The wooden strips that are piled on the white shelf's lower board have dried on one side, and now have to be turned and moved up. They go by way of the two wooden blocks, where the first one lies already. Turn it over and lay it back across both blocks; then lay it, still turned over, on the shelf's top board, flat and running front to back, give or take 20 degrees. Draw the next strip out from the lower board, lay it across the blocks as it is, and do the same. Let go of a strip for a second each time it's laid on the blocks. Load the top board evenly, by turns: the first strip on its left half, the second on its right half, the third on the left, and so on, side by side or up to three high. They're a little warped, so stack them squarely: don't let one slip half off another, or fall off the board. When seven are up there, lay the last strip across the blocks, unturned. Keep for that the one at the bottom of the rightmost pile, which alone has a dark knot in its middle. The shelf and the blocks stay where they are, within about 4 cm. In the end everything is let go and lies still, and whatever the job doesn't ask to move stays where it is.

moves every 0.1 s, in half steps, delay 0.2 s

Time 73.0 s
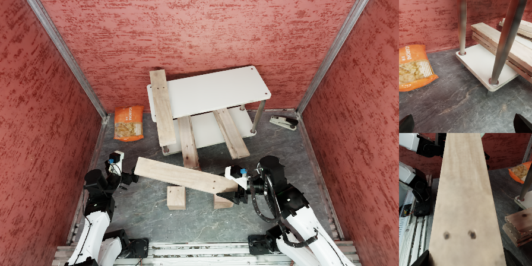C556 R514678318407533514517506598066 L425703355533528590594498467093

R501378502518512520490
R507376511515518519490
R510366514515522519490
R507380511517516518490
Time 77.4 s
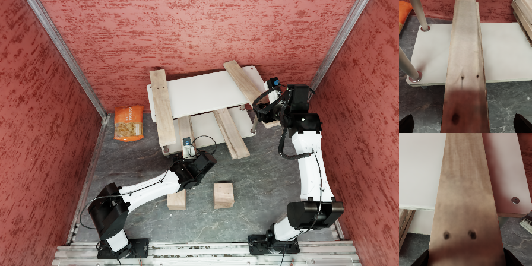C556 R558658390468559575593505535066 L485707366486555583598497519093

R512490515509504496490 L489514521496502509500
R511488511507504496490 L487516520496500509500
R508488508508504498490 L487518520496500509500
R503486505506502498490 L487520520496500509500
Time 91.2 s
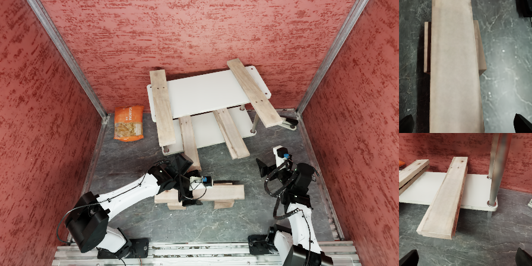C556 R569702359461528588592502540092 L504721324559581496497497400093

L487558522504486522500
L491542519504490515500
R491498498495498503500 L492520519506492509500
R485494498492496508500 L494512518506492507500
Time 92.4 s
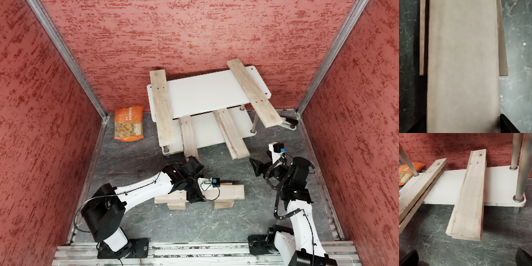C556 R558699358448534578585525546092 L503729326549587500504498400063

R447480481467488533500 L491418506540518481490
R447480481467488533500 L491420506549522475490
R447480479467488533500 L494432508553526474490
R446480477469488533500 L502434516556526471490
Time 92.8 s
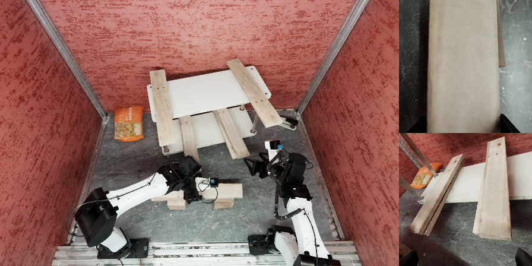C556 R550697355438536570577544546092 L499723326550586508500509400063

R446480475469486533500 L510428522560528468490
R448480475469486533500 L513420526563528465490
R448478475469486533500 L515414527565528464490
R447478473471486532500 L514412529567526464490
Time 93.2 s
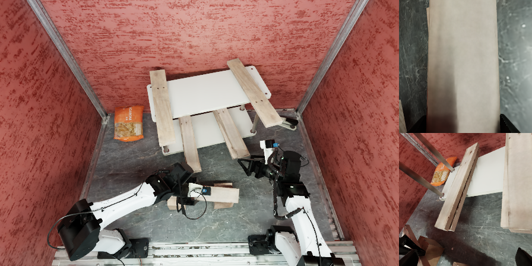C556 R543696351428536560566562542092 L496722325557580518490528405063

R447478471471486532500 L513410532567526464490
R447478471473488532500 L513408532568526461490
R447482471473488532500 L513404532568526461490
R448486468473488532500 L515400527570530459490
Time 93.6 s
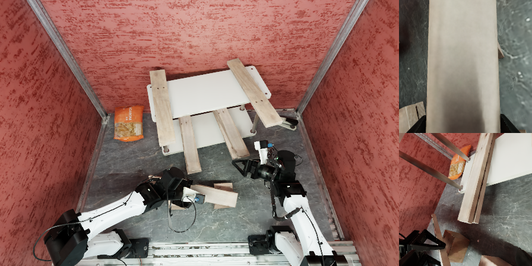C556 R534695347419533549553577536092 L493719326566570528483550415063

R449490464473488532500 L518394522570532459490
R451488463473488532500 L517390518572532458490
R450486461476488533500 L517386516572532458490
R451484463478488533500 L516384514574534458490
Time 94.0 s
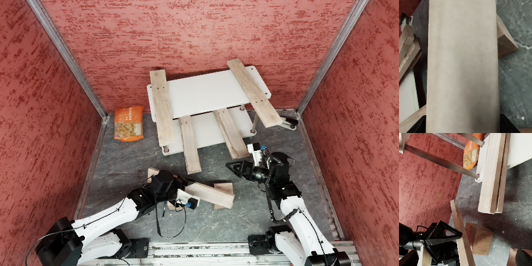C556 R526695342412527539539589525092 L491717328574557534480568430063

R450484461478488533500 L514382513576534457490
R451480463480488534500 L513380509576534457490
R455480464482490532500 L512380505576534459490
R461480471483492529500 L513380503572532460490
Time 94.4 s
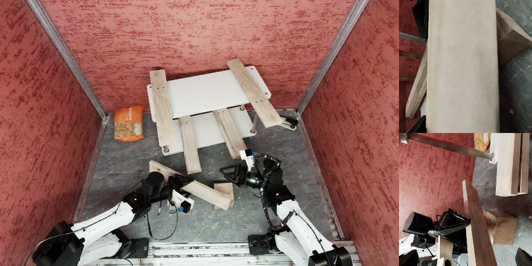C556 R518697335406519529524596513092 L489714330583542536481583448063

R468480480486496526500 L513386501567530464490
R476480486492498523500 L510398499560526468490
R481480491494500518500 L507408496554524471490
R484480496496502516500 L507414494551522474490
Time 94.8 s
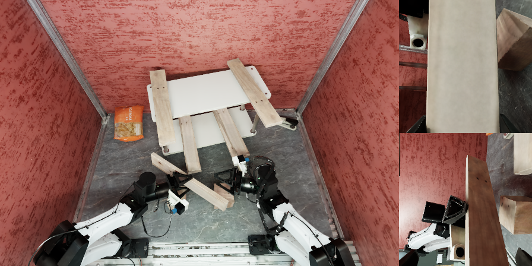C556 R512697329403511521512599502092 L489708331590525535487593467063

R485482498498504515500 L505416495550520477490
R489488499499504513500 L505420495546518478490
R489490499499504511500 L502424493544516478490
R489486499499504511500 L502428493542516480490
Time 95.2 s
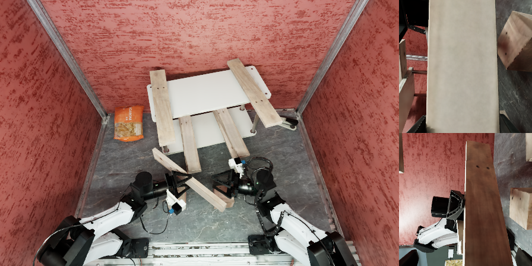C556 R510697327402506518506600498092 L489704332594516531490597478063

R491488498501504510500 L500432494539514482490
R497490503502506508500 L502436493535510484490
R500490506503506505500 L502440493531508486490
R500490508505506505500 L502444493527508487490
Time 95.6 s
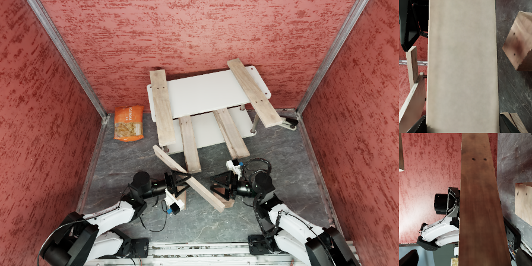C556 R508696325402503517503600495092 L489702332595511529493599485063

R500490508505506503500 L502446493526508487490
R500492506505506503500 L503448495524506489490
R499494504505504503500 L501454498522504490490
R501496504 L500460500518502491490
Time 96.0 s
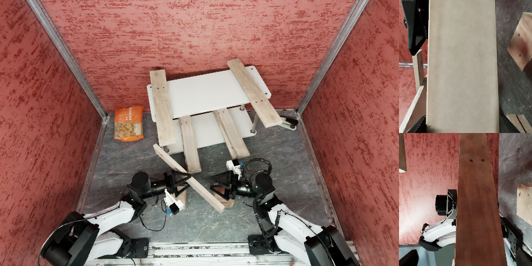C556 R508696326402502518502600496092 L489700331596508527495599490063

R501498502 L500466500514502492490
L501474502509500496490
L501484502
L501492504
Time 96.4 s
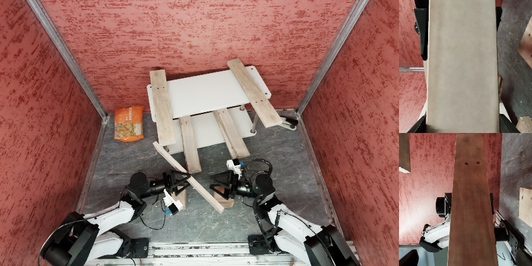C556 R508695326402501520500600498092 L489696330597503526498600497063

L502496506
L502500506
L501502504
L501506502
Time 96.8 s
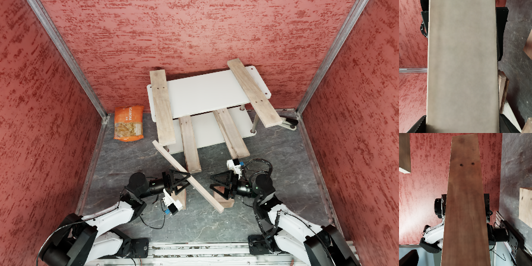C556 R508695326402501520500600498092 L489694330597501526499600499063

L499508502
L501508502
L501506502
L500506500
L501504502
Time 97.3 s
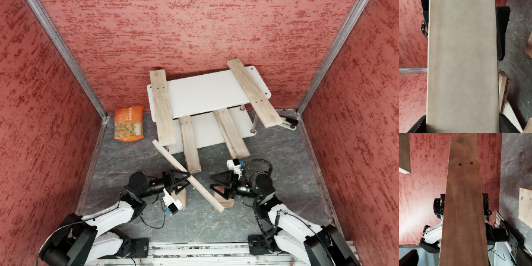C556 R508695326402501520500600498092 L489695330597501526499600498063

hold
hold
hold
R488498476
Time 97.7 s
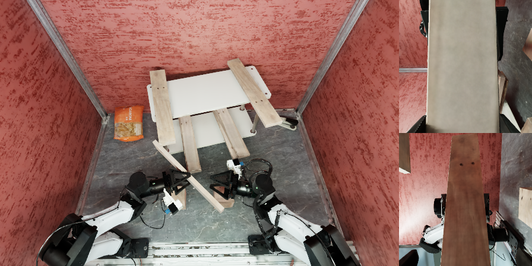C556 R508695326402501520500600498092 L489695330597502526499600498063

R473496453499502498500
R460496449
R456500466499508498500
R471512499495514495500
R488512518497516495500
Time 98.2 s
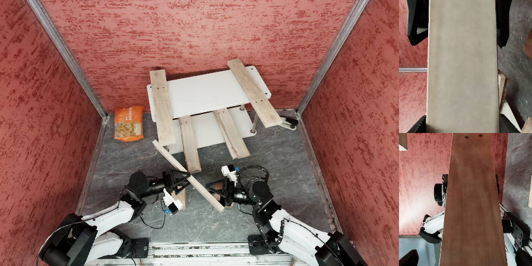C556 R503693317401499514499600500092 L489695331597502526499600498063

R501504520499514498500
R502500514502508499500
R501500510
R500498508
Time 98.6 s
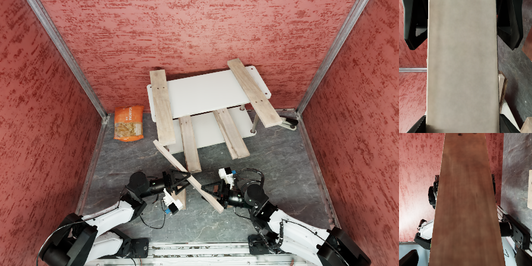C556 R500695317402501519501600497092 L489695331596502526498600497063

R502496506
R501494504
R501494502502502499460
R501494502502502499460
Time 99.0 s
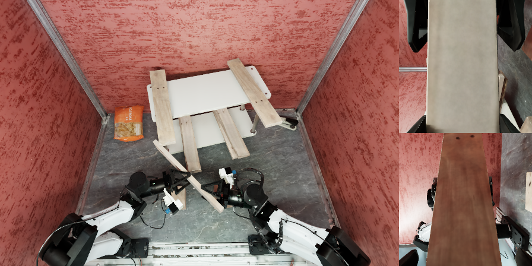C556 R500695317402502520502600497092 L489695331596502526498600497063

R501494502500502500474
R501498502498500501487 L498496499
R501498502498500501487 L498496499
R500498500498500501487
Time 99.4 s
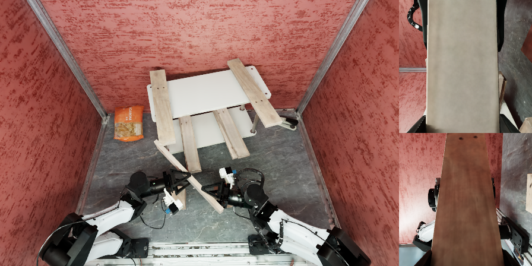C556 R500695317402502520501600498061 L490696331597503526498600496063

L498496499502500499531
L498496499502500499531
R501496502 L498500499500500500522
R498486501505500505490 L498506501
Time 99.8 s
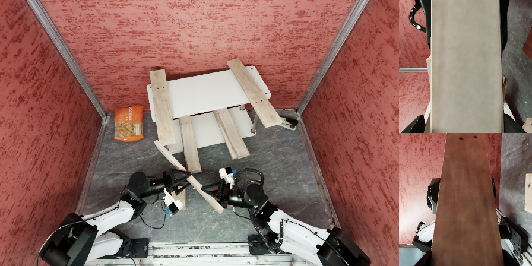C556 R500697318402504520503600496061 L490694331597501526499600498092

R498486501505500505490 L498506499
R498486499505500505490 L498506499
R500486500505500505490 L475508492
R500488500 L452510484
R500490500 L431510473494500502500
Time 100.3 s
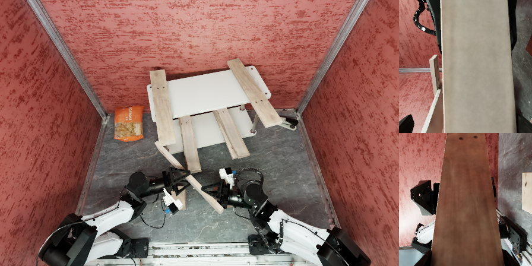C556 R500696318402504520503600496061 L489694331597501526500600499093

L423514460490500501500
R500494500 L425530452480504501500
R500490500 L454550460470508506500
R502492501513496501490 L468538465454504498500
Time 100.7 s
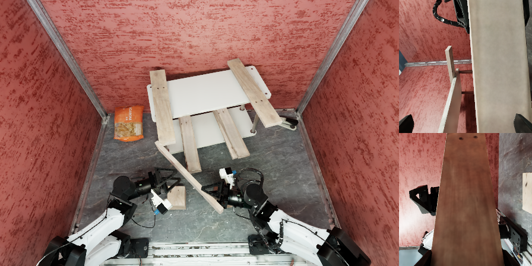C556 R500696318402504521503600495061 L475686328594493532504599511093

R507496502520494499490 L471520468441498489500
R511502501536488495490 L464510474431490481500
R517506502547482492490 L463502477425486476500
R518506497556478491490 L466510488417484474500
